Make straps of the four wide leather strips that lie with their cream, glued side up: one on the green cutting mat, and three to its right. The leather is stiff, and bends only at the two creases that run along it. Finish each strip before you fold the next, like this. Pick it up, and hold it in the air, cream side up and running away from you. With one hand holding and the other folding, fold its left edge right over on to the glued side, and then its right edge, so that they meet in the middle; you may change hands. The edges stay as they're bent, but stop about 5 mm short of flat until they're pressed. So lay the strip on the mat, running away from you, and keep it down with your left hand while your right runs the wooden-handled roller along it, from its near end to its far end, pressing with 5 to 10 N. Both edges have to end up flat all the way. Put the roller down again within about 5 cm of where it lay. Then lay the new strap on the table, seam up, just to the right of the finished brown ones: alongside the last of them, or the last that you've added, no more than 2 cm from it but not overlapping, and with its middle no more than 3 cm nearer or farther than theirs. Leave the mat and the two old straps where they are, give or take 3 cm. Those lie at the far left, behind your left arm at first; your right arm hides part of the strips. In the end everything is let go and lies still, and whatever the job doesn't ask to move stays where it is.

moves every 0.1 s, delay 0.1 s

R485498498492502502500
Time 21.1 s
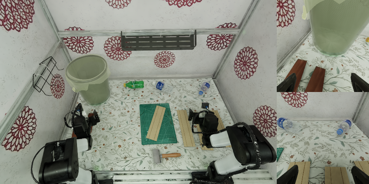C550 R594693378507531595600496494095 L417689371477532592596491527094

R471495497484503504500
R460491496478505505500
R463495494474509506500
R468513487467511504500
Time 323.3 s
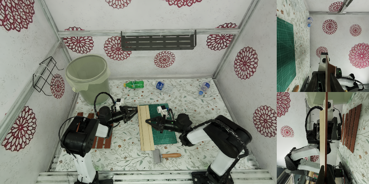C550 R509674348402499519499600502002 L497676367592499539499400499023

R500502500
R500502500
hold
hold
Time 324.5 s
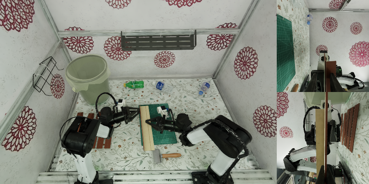C550 R509675348402500519500600500002 L500676365593498536499400499023

L508504494500503501500
R500498500 L508504494499503501500
R500497500 L508505494499503501500
R500497500 L506505496
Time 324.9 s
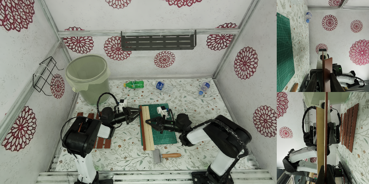C550 R509675348402501519500600499002 L502676364594498534499400498023

R500497500 L503505497
R500497500 L501505499
R500497500 L500505499
R500497499 L500505499
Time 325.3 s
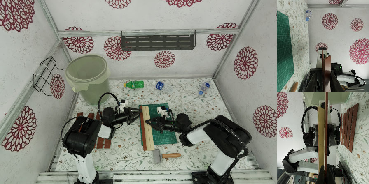C550 R509675348402501519500600499002 L503676363594498533499400498023

R500497499 L500505499
R500497500 L500505499
R500497500 L500505499
R500497500 L500505500
L500505500
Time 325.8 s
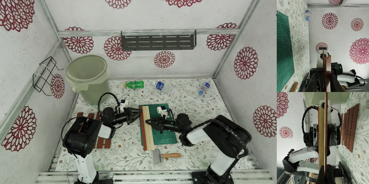C550 R509675348402500519500600500002 L503676363595498532499400498023

L500504500
L500504500
L500504500
L500503500
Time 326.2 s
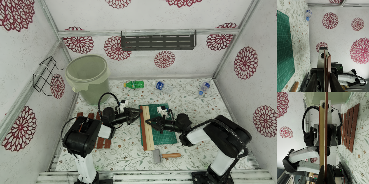C550 R509675348402500519500600500002 L503676363595499532499400498023

L500503500
L500502500
L500502500
L500502501
